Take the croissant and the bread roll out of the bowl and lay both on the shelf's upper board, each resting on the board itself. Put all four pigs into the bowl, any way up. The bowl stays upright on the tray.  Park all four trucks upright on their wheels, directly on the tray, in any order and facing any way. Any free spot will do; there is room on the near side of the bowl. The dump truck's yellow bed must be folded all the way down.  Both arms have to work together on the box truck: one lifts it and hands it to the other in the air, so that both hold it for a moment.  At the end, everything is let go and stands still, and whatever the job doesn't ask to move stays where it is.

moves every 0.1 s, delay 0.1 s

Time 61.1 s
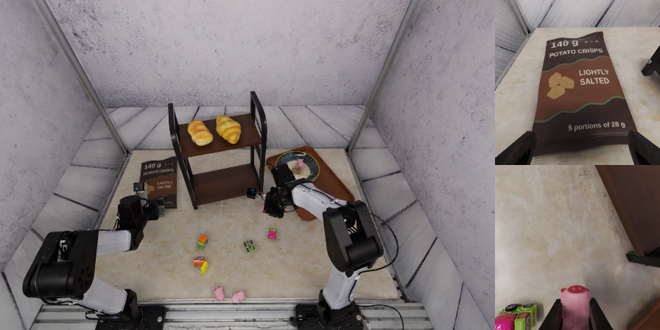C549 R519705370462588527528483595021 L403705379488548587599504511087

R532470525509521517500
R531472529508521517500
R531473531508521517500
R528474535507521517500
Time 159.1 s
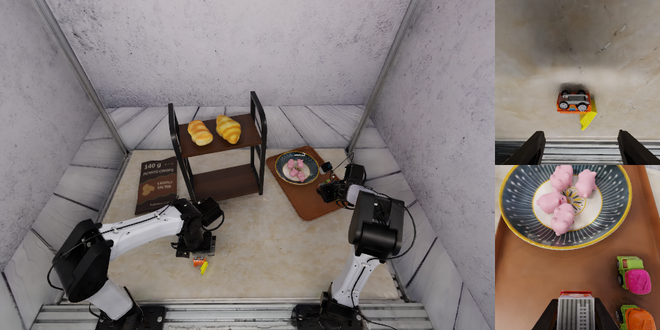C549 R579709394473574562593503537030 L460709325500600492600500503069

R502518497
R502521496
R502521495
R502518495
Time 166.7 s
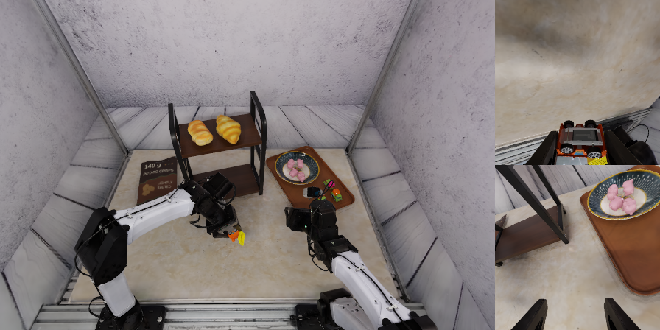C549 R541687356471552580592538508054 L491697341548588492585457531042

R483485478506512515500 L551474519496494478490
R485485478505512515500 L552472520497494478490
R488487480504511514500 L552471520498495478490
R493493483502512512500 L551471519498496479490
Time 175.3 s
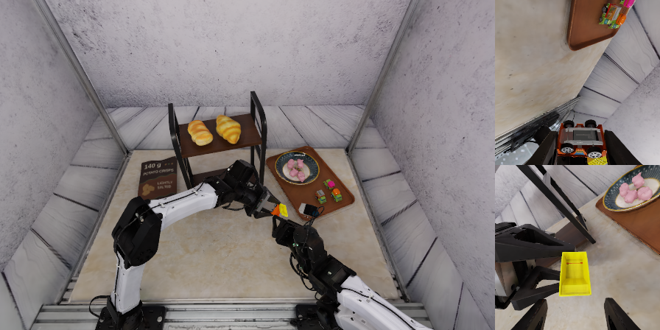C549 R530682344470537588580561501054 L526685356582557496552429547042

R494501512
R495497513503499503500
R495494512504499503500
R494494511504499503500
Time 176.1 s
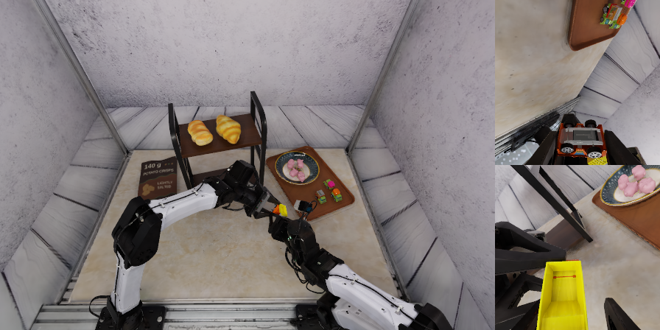C549 R528687350472541587580560498054 L526686357582558496552429547042

R495493511504498502500
R496493509504498501500 L502498497
R496493509504499501500 L503498495
R496494510504499501500 L504498493
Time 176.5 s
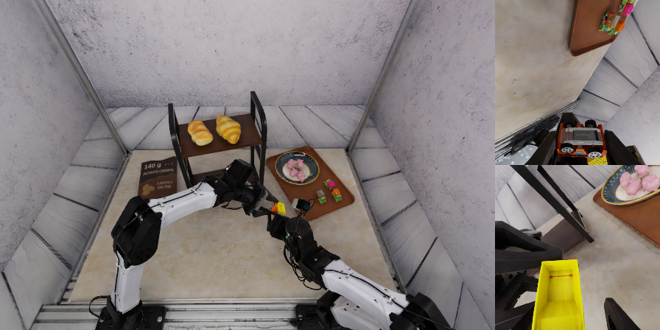C549 R527688352471541586580560498054 L525686359581558498552429547042

R496494510504499501500 L504498493498502499490
R496491508505499501500 L505497491498503498490
R497491506505499501500 L506497489498504498490
R498492505504499500500 L507496488497504498490
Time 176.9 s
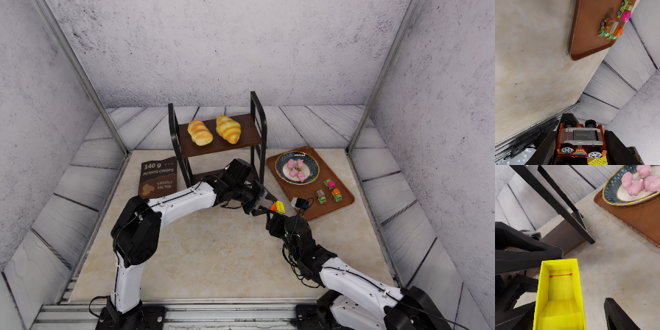C549 R526688353471540587580560499054 L524686360581559500552429548042

R498492505504499501500 L507496488497504498490
R498493505504499501500 L507497488497504498490
R498493505504499501500 L507496488498504498490
R498492504504499501500 L507497488498504498490
R499492504504499501500 L507496488498504498490
R499492504504499501500 L507496488498504498490
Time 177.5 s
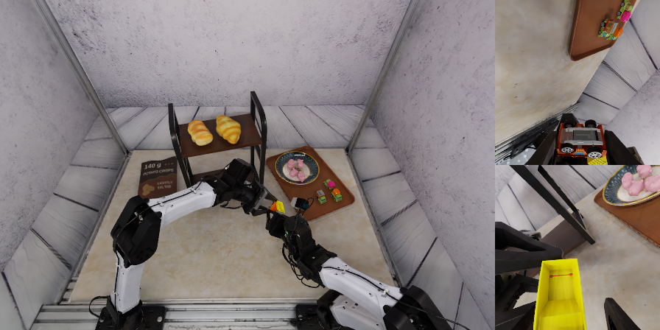C549 R526688354471540587580560499054 L524686360581559500552429547042

R498493504504499501500 L507497488498505498490
R498493504503499501500 L507497488497505498490
R498493504503499501500 L507497488497504498490
R499493504503499501500 L507496488497504498490
R499496501503499501500 L507497488497504498490
R500499499503499501500 L507497488497504498490
R501497495503499501500 L506497488497504498490
R502495492503499501500 L506496488497504498490
R503492488503499500500 L506497488497504498490
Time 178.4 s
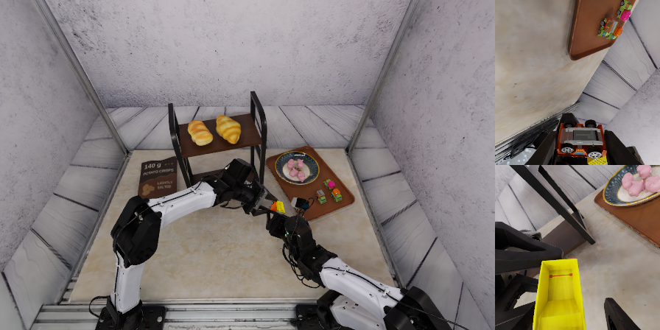C549 R526688353471540587580561499054 L525686359581558499552428547042

R504491487 L504499491498503499490
R505491485 L502500495
R504490483
R506495480 L494503511502496502490
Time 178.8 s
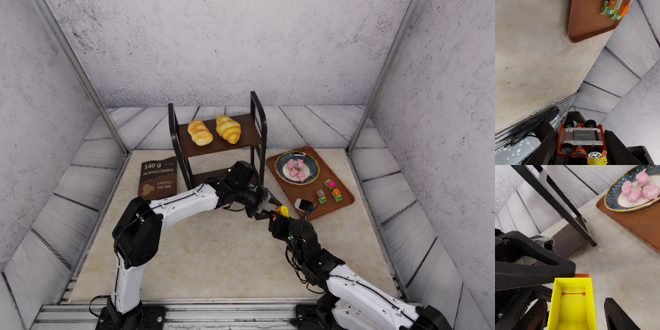C549 R527682349469534589578563503054 L529684350583554487554429545042

R508501479497500497500 L487504526504491503490
R506504485497500498500 L486505530505490504490
R505508491496501498500 L489505525505491504490
R504509496496501498500 L494504515504494503490
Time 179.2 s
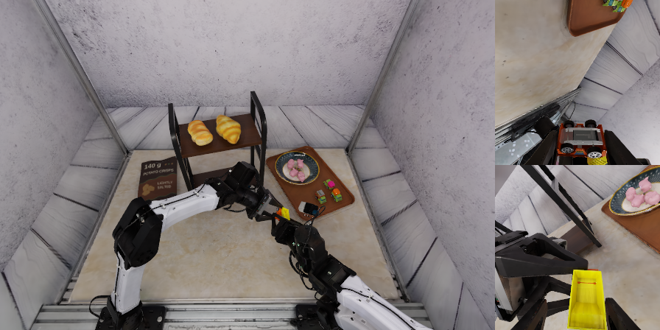C549 R529679345468532589578563505054 L527684353583555490553429547042

R503511497496501497500 L499503507503497502490
R502508497497501498500 L500501503
R501506498
R501505498
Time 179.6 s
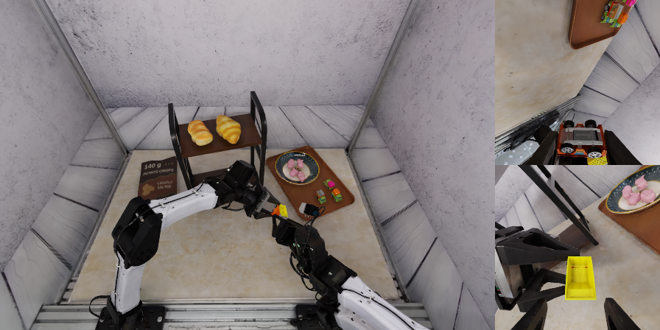C549 R529680344469535589579562503054 L526685356582557495552429548042

R501503499
hold
hold
hold
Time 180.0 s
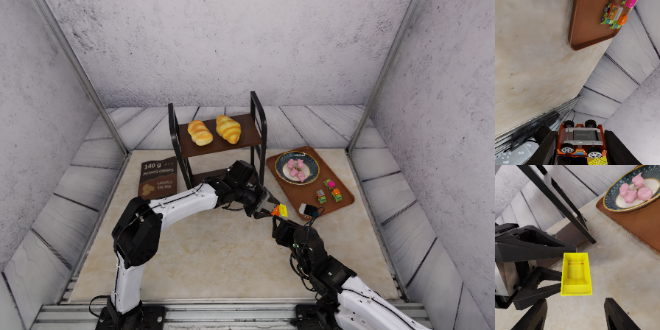C549 R530681344470536588579561502054 L526686356582557495552429547042

hold
R498502504
R496504507
R495504511
R494502512
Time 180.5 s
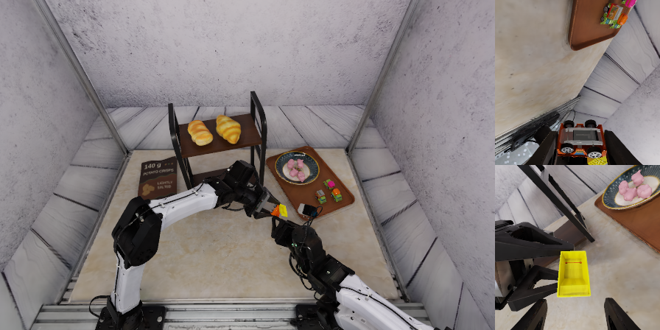C549 R529683345471539587580560500054 L526686356582557495552429547042

R494498512503499503500
R494496512504499503500
R495495511504499503500
R495496511504499503500
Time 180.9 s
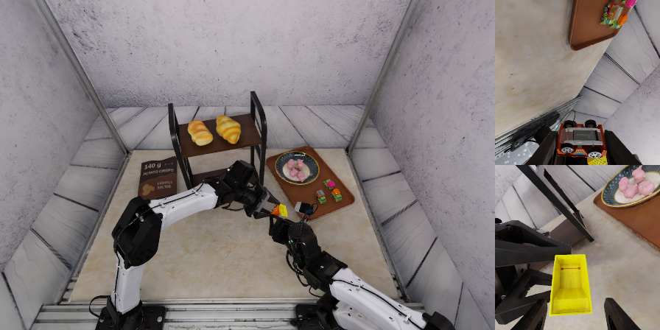C549 R528685348471540587580560499054 L526686356582557495552429547042

R496496511504499502500
R495497511503498502500
R495497511503498502500
R495496511503498502500
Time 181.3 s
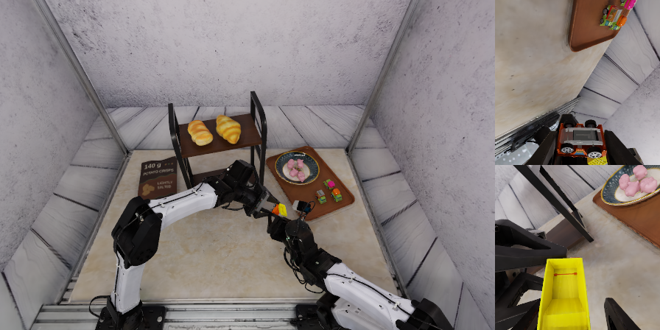C549 R527688350472541587580560498054 L525686357582558496552429547042

R495494509504498501500 L502499497
R495494509504498501500 L503499495
R495494510504498501500 L504498493
R495494510504498501500 L505498492
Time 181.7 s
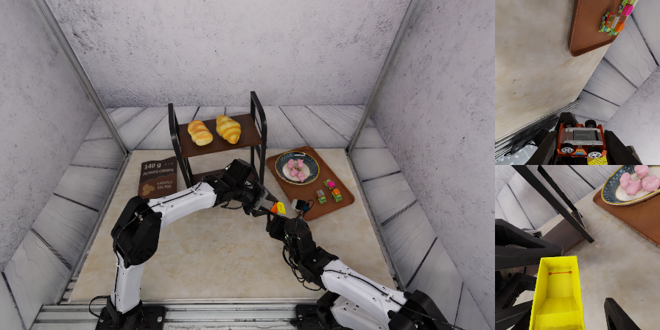C549 R526689352472540587580560498054 L524686359581558498552429548042

R496492508504498501500 L505498491498503499490
R497490506504498501500 L506498490498504498490
R497492505503498501500 L506497489498504498490
R498492505503498501500 L506497488498504498490
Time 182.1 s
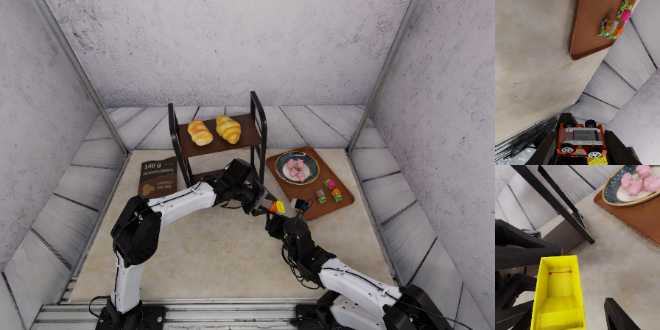C549 R526689353471540587580560499054 L524686360581559500552429548042

R498492505503498501500 L506497488498504498490
R498492505503498501500 L506497489498504498490
R498492504503498501500 L506497489498504498490
R497492504503498501500 L506497488497504498490
R497492505503498501500 L506497488497504498490
R498492505503498501500 L506497488497504498490
R497492504503498501500 L506497488497504498490
R498492505503498500500 L506497489497504498490
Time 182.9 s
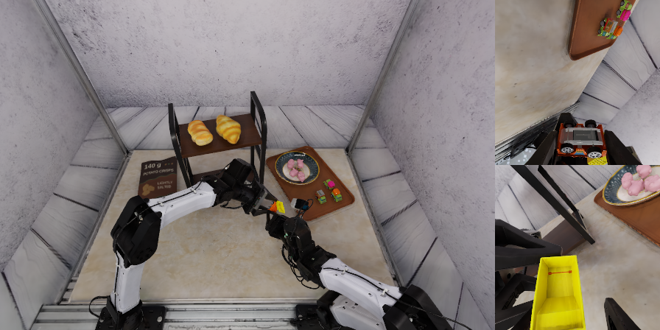C549 R526689353471540587580560499054 L524686360581559500552429547042

R498493504503498500500 L506497488497504498490
R499496502503498500500 L506497488498504498490
R500499499503498501500 L506497488497504498490
R501497496503498501500 L506497488497504498490
R502495493503498501500 L506497488497504498490
R503493489 L505498490498503499490
R503491488 L503500493
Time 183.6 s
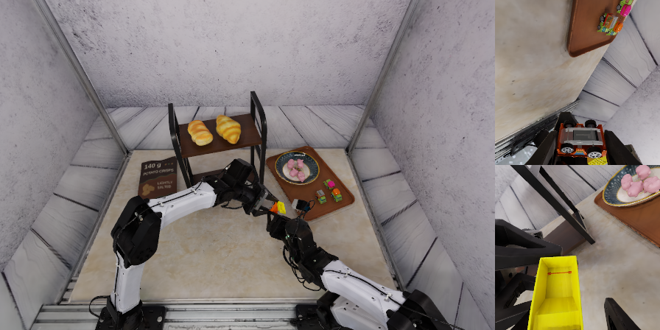C549 R527688352471539587579561499054 L525685359582557498552428547042

R504490486 L501502496
R503489484 L498504500
R503490483 L495504505
R504491482 L493505510501496503490
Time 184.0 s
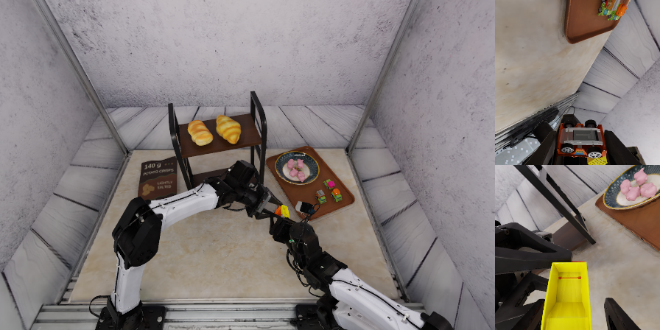C549 R528684347470536588579561502054 L528684353583555491552428546042

R504498487 L489506519503494503490
R504503493497501498500 L488506523504492503490
R504503499498502498500 L489506523504492503490
R502504500 L491506519504493503490
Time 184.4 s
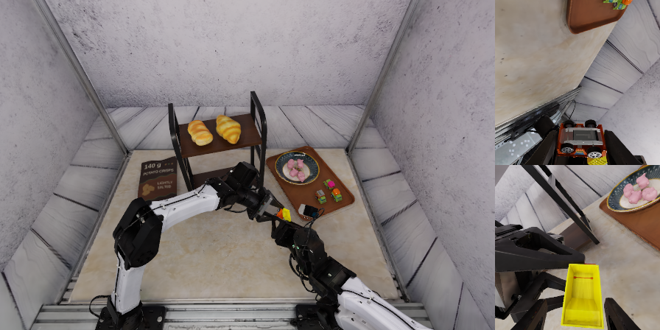C549 R529681344469535588578562503054 L528684352583555489553429547042

L495505512503496503490
L498504505502498502490
L499502502
hold
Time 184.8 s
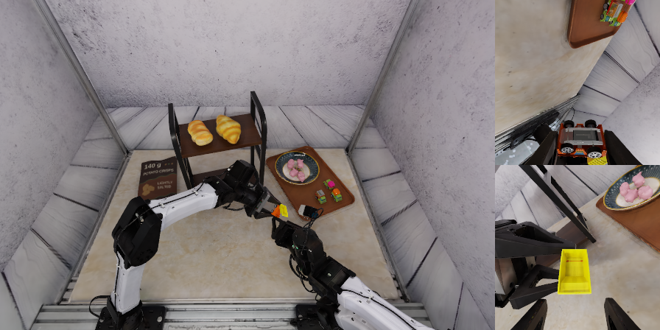C549 R529682344470536588579561502054 L526685356582557495552429547042

hold
hold
hold
R501497506
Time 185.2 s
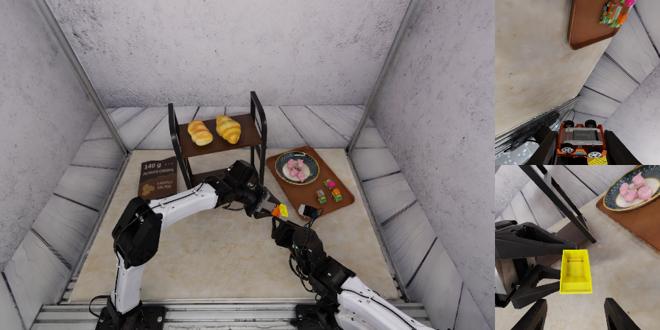C549 R529682344470536588579561502054 L526685356582557495553429547042

R502494512
R501495514
R498496514
R495496512502497501500
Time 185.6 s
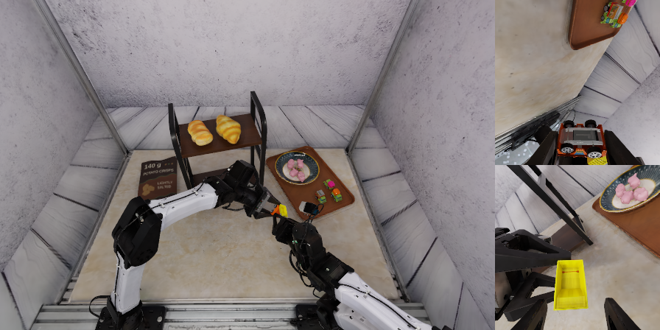C549 R530682347472538588580561498054 L526685356582558495553429547042

R494495512503496501500
R494493512504497501500
R494492511505497502500
R494491509505497502500
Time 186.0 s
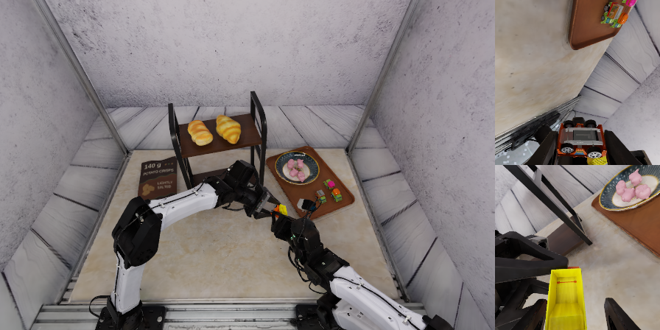C549 R529684350472540587580560498054 L526685356582558495553429547042

R496491510505498502500
R496493510504498501500
R496492509504498501500
R496492507504498501500
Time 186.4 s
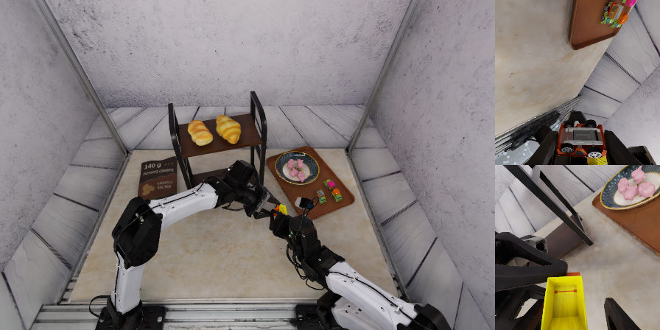C549 R528685352472541587580560498054 L526685356582558495553429547042

R498491504504498501500
R499492503504498501500
R499493503504498501500
R499493503504498501500
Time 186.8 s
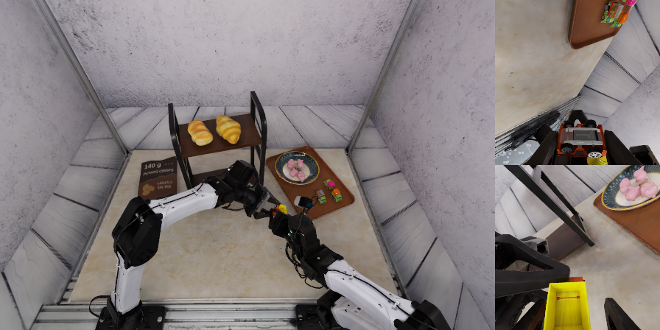C549 R528685353471540587580560499054 L526685356582557495553429547042

R499494502503499500500
R499498500
hold
hold
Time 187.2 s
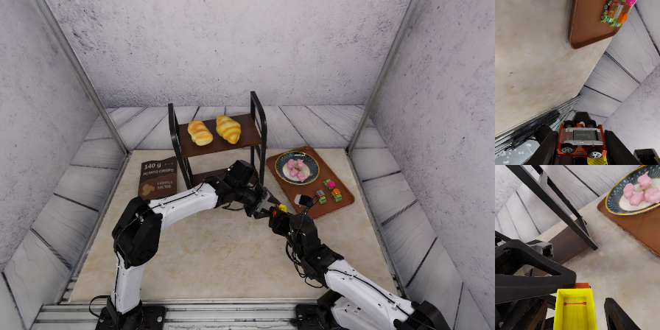C549 R528683353470537588579561501054 L526685356582557495553429547042

hold
R499501499499500500464
R499501499499500500464
R500502500499500500480
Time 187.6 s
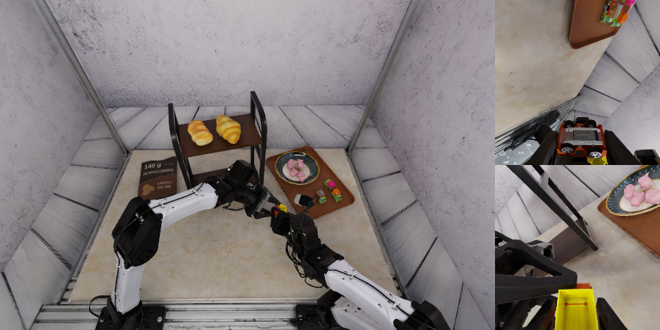C549 R528683354470537588579561502034 L526685356582557495553429547042

R500502500499500500490
R500502500499500500490
R499502500499500500490
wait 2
L500500500500500500525
L499500500500500500525
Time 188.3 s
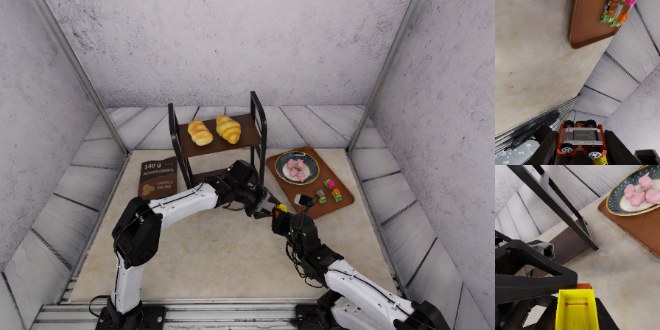C549 R528683354470537588579561502029 L526685356582557495553429547045

L487492501500500500518
L475483501
L475483501
L469478496506502502500
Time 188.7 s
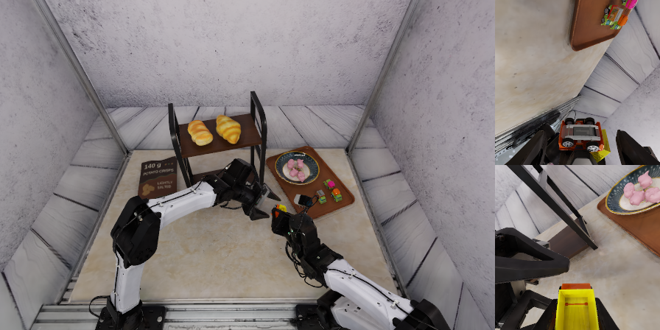C549 R528684354470538588580560501029 L522684359582558496552430548066

L466479490510504505500
R502496495 L458485484514506509500
R504494490 L452490484517507512500
R504494489 L458497487515505512500
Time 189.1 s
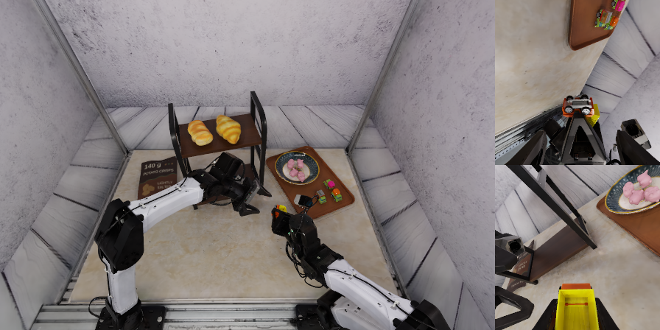C549 R528683353470538588580561501029 L514677357580560498556427539066

R505496489499500498490 L458502486517506513500
R505501489496499495490 L455507485518507515500
R505503491496499495490 L462508487514505513500
R506500491496499494490 L460504488517506513500
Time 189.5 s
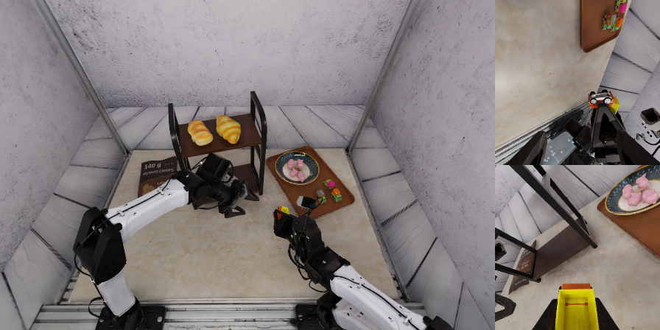C549 R529680350470538587580560501029 L501676353573568504566428522066

R509501489495498493490 L457505486519507514500
R514500489494496490490 L451508482521509517500
R518500489494495489490 L448507482523510518500
R525504493491493485490 L449508484524511518500
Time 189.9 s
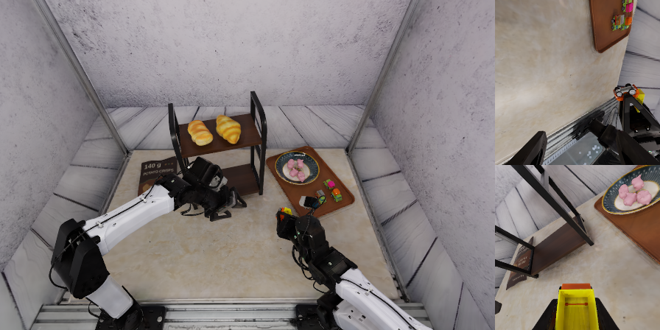C549 R532678348471542586582557500029 L492676349567574510573432506066

R528509495488490482490 L449511484523511519500
R529512501485486479490 L449513484523511520500
R525517505483482478490 L449513484523511520500
R519522509482478478490 L448513483522511520500
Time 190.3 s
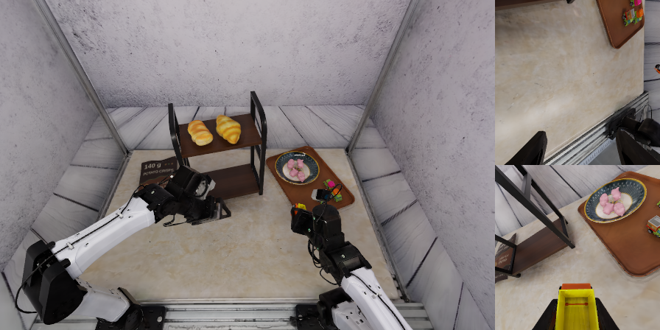C549 R544676350478553582590544496029 L478677344558579520582444484066

R515522511482476480490 L448512484522511521500
R511520513484475481490 L448512484522511521500
R509518515485475482490 L448513484521511521500
R504513508490480487490 L460512489515507517500
